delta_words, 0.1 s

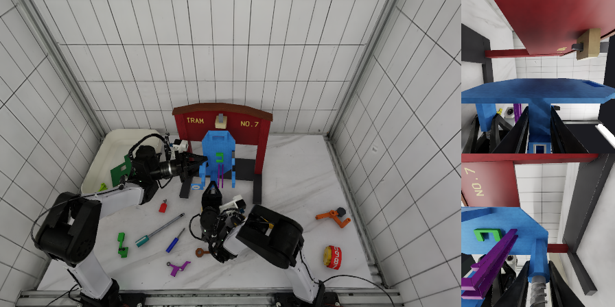R -61 741 469, 0 -3 100, -1 100 3, 26. L -89 643 504, 96 1 26, 2 -100 -3, 28. Camera 880, 0 76 64, 100 0 0

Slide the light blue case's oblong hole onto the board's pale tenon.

R right 0 close 26 L right 0 open 25
